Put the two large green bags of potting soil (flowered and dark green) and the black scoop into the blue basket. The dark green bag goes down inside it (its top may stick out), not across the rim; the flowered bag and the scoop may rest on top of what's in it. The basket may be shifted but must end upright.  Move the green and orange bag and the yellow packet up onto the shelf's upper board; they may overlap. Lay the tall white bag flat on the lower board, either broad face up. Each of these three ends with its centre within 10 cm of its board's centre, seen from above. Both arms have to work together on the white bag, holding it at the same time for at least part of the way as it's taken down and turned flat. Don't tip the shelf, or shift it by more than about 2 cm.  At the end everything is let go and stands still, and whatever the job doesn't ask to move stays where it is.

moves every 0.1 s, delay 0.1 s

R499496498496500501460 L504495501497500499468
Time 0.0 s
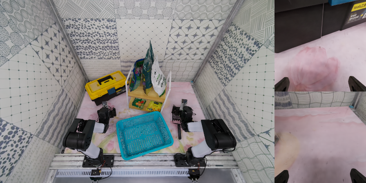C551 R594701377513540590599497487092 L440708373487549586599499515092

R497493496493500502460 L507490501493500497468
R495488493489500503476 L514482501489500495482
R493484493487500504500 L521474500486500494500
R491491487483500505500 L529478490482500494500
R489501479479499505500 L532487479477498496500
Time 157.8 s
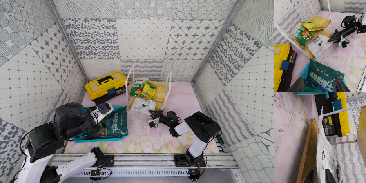C551 R527696360423521561500405533016 L471618314561549562555531422049

R503505499
R503504499
R503504499
R503503499
R503503499
R503502499
R502502499
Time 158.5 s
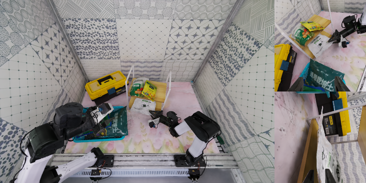C551 R528697360424522561500406533016 L471618314561549562555531422049

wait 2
R500497501
R500497501
R499497500
R499497500
R499497500
R500497501
R500497501501500501530
R500497501501500501530
R500501500499500500524
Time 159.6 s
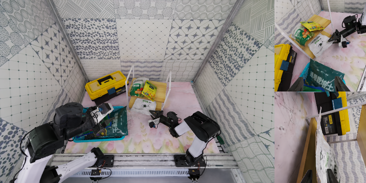C551 R528695360424518563501404529033 L471618314561549562555531422049

R501515497492500497500
R501520497490500497500
R501521497490500496500
R501521497490500496500
R502520496490500497500
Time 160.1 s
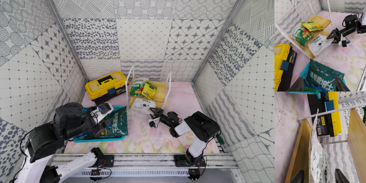C551 R528692360424513563503403524045 L471618314561549562555531422049

R502519496491500497500
R505515490492500497500
R507512485493500497500
R512507474494500498500
R517505466495500498500
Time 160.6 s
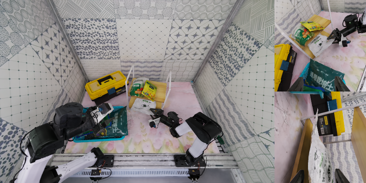C551 R529693359424517563502404529045 L471618314561549562555531422049

R517499465494500499500
R514495467493501499500
R508489473491501500500
R504487476489501500500
R502495479484502499500
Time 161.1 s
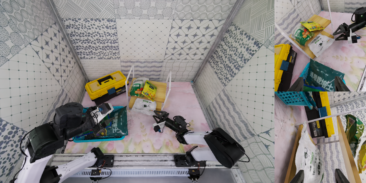C551 R533682349423511563507403525045 L471618314561549562555531422049

R501501483480502497500
R500506488479502496500
R501510491480503496500
R501522494482502494500
R501530497484502493500
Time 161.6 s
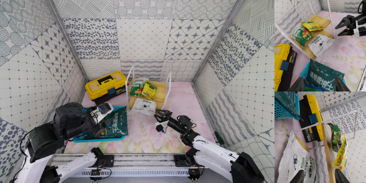C551 R533666342422508563515406531045 L471618314561549562555531422049

R501530499488502493500
R500524500491501494500
R499519500493501495500
R499517500494500496500
R499514499495500497500
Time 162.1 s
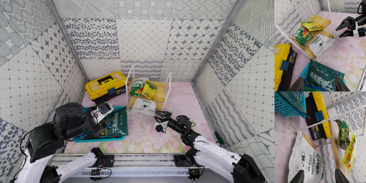C551 R533671341424516563512408538045 L471618314561549562555531422049

R500508500497500498500
R500504499
hold
hold
R500498500
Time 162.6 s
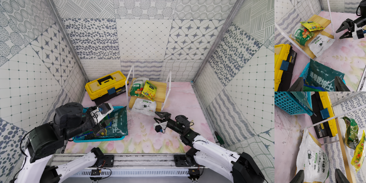C551 R533675341425522562509410543045 L471618314561549562555531422049

R500497500
R500498500
R500498500
R500498500
R500498500
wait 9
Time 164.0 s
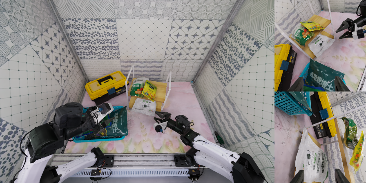C551 R533674341424521562510410542045 L471618314561549562555531422049

hold
hold
hold
hold
hold
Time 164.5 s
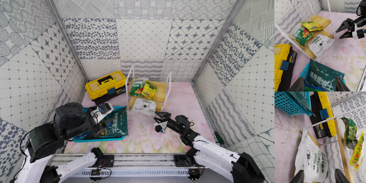C551 R533674341424521562510410542045 L471618314561549562555531422049

done
